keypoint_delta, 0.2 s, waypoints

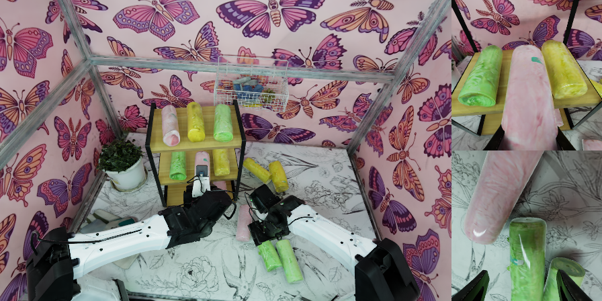R 152 796 335, -6 98 17, 94 0 34, 69. L -58 644 431, -6 36 93, 100 5 5, 38. Camera 882, 2 75 67, 100 -3 0

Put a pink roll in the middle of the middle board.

R500500500504501501496500498 L498490504475488506502491502
